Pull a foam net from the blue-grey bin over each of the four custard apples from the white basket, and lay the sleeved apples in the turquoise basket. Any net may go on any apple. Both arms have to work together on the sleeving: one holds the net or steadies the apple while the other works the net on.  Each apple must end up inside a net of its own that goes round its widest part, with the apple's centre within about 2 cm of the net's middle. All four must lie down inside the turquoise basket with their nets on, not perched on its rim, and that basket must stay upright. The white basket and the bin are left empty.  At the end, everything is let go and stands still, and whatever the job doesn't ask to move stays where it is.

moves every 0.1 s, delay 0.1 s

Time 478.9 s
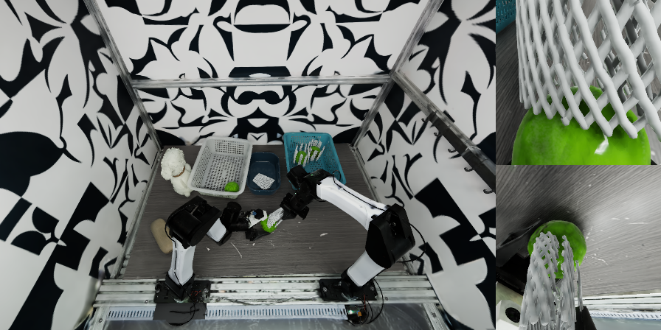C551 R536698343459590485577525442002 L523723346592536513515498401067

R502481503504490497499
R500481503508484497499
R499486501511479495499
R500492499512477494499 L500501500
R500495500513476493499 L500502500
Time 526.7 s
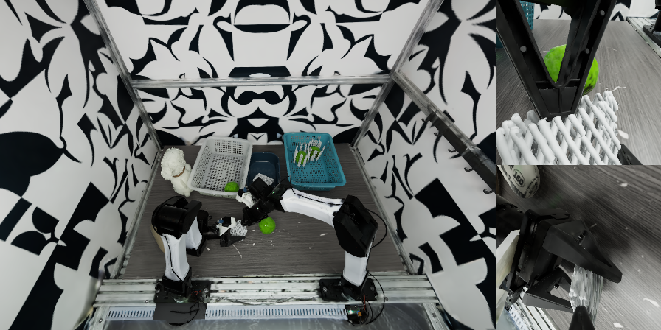C551 R494706341442580486566556549000 L497719338597520513513498401051

R503505498
R503505498
R503505498
R503505498
R503505498
R504502498 L500500500501499500507
R505499498 L500500500501499500507
R504498498
R504497498
R504495498
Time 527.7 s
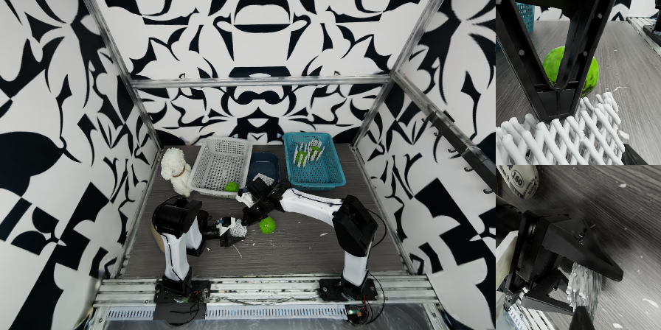C551 R494706341443581487567556549000 L497719338597520513514500401057

R504495498
R503495498
R503495498
R502495498
R502495498
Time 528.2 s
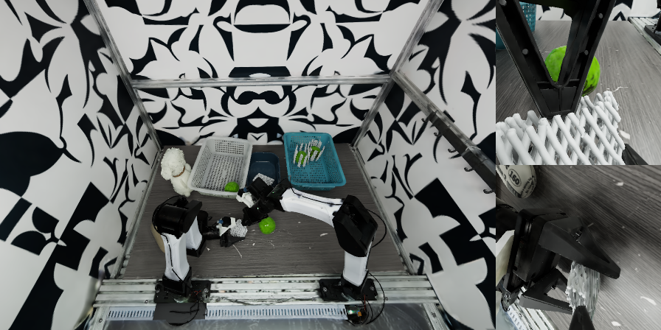C551 R495707341443581487568555549000 L497719338597520514515500401057

R502495498
R502495498
R501495498
R501495499
R501495499
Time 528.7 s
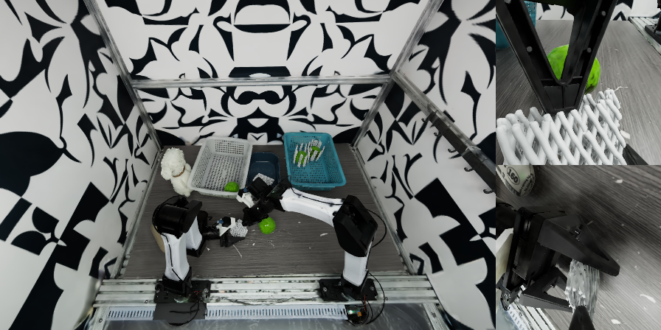C551 R495707340444582486568555549000 L497719338597520514515499401057

R501495500
R500495500
R500496501
R499496501
R498496502
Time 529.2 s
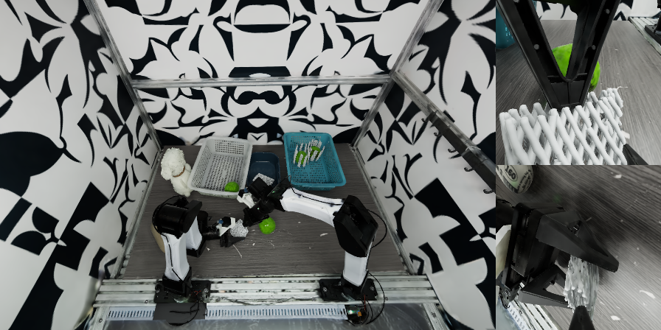C551 R496707340445582485569554548000 L497719338597520514515499401057

R498496502
R498496502
R498496502
R499496501505495503500
R499496501509489503500
R499496501513484504500
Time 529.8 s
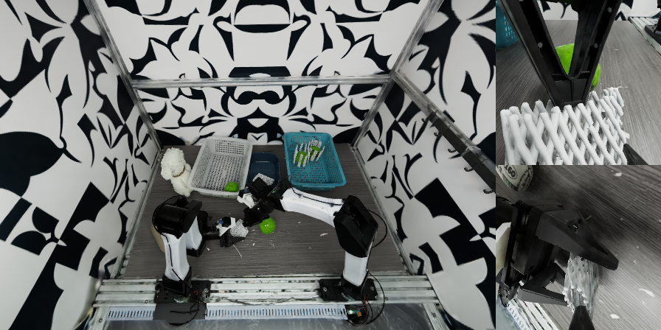C551 R496707339445582485566553553000 L497719338597520514515499401057

R498496502515481505500
R497497502512486505500
R496497503508491504500
R494497504506495504500
R492497504505497504500
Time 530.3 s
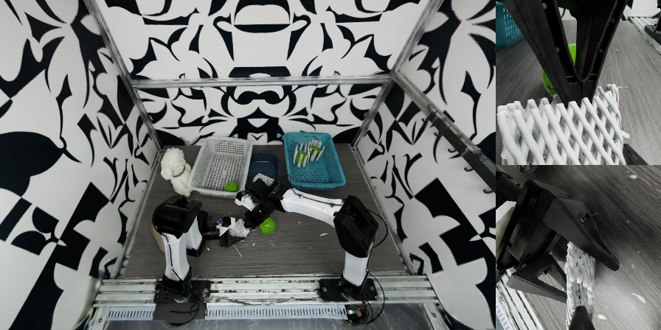C551 R497707339446583484557550565000 L497719338597520514515499401057

R491499504503499503500
R490501504502500503500
R490503503501502502500
R489504503500504502500
R490504503500503502500
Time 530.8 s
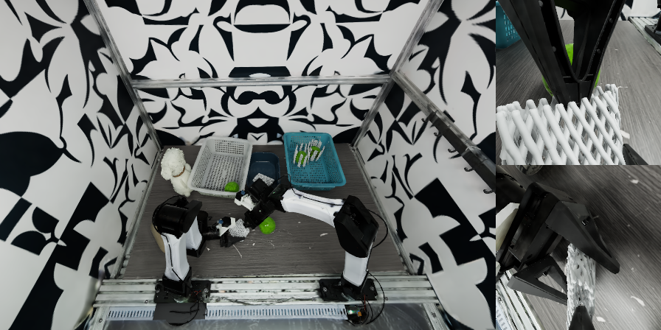C551 R496707339445582485557550565000 L497719338597520514515499401057

R491505502
R492505502
R493505502
R493505502
R493505502
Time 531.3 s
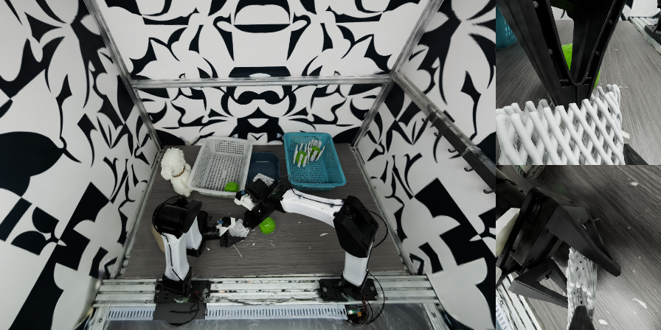C551 R496707339444582486558550564000 L497719338597520514515499401057

R494505502
R496505501
R498504501
hold
hold
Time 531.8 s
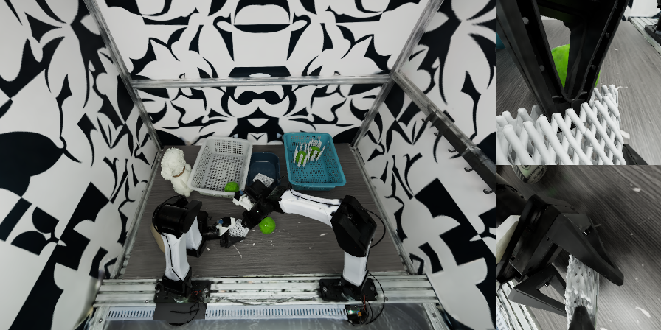C551 R494708340444581487558550564000 L497719338597520514515499401057

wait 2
R500502500
R499504500
R497506500
R496507499
R496508499
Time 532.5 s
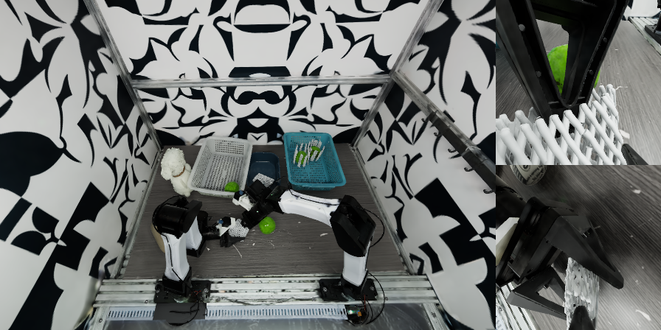C551 R493709340443581487557550565000 L496720338597520514515499401058

R497509498
R498509499
R499509499
R500509499
R500509498
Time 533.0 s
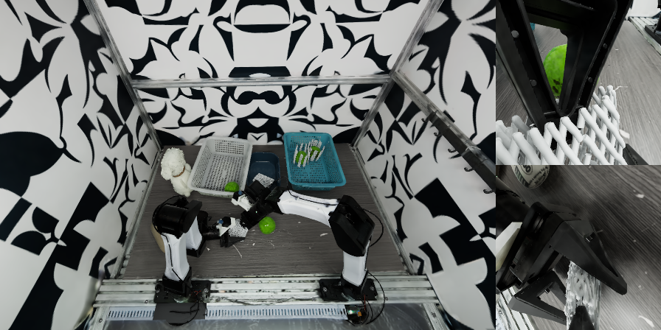C551 R492709340442581487557551565000 L496720338597520514515499401058

R501508498
R501508498
R502508498
R502508498
R503507498
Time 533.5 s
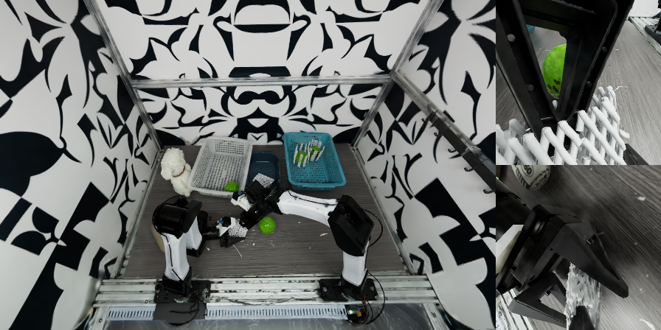C551 R492709340442580487556551565000 L496720338597521514515498401058

R503507498498500498500
R503507497498500497500
R503507497498500497500
R503507498498501497500
R502505498499500498500 L500500500500501500533
R500502498 L500500500501501500533
R500499498 L491497498500501500518
R500490500 L481494495
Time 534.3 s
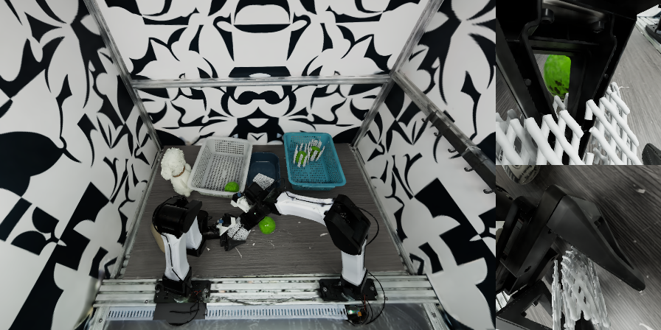C551 R492713340445582486558550564000 L496719338597520514514500401090

R500487501 L468488493498500505500
R500487501 L462485489497501509500
R500487501 L472492484494503508500
R498490500 L468498478489503511500
R496492500 L462497473486503513500
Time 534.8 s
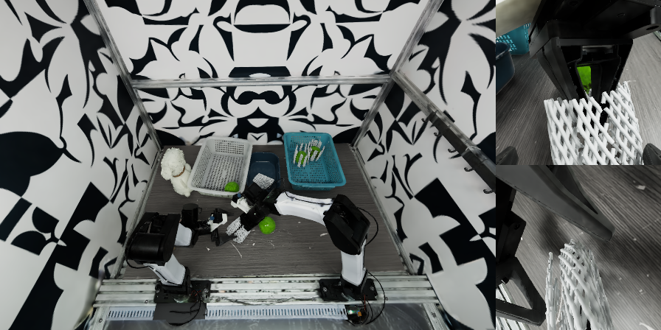C551 R492713339445582486558550564000 L486713341595526518517508402091

R495493501502500503500 L465493473488503511500
R494496501502500503500 L460486471489503513500
R493498501502500503500 L459482469489503514500
R493500501501500503500 L462483468489503513500
R493501502503501494500 L475487468489504510500
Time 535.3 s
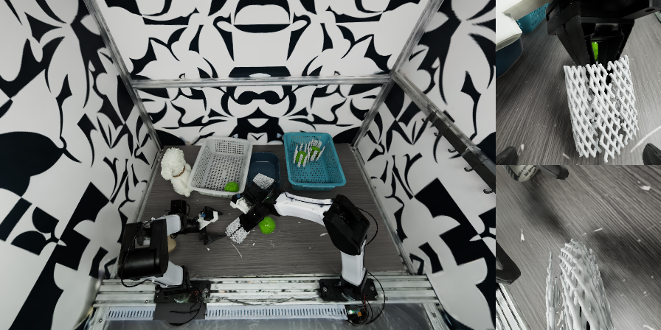C551 R491714339445582487558550564000 L471710341589540520518507402091

R494501502504503485500 L489492468490505506500
R492498501505503480500 L500496471491505502500
R494496500505504477500 L502498479492503501500
R499497500504505475500 L502497485494502500500
R503498502504506474500 L501497489494501500500
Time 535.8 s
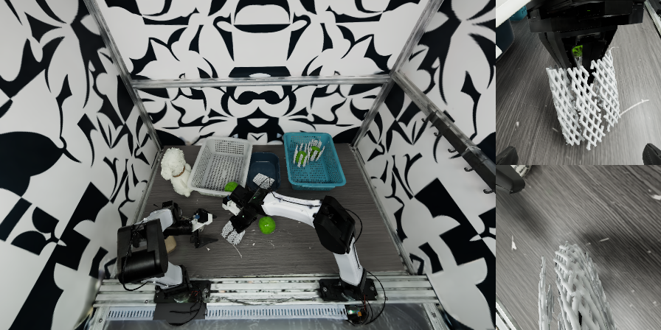C551 R484714338462592492567534566000 L469709336589544515514504401091

R505499500504507473500 L501497490494500500500
R508500499504507473500 L500497492495500500500
R508499498503506475500 L500498495496500500500
R510498498503505478500 L500499497
R511498499502505480500
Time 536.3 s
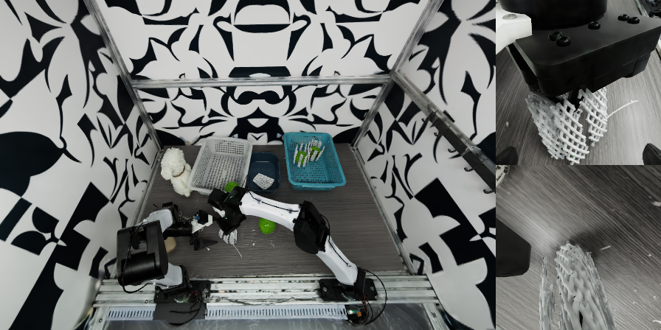C551 R479715338487599498576511564000 L469708333589545512513500401091

R514501499501504484500
R515504500501503489500
R517505499500502492500
R513504501500502494500
R510500501500501496500
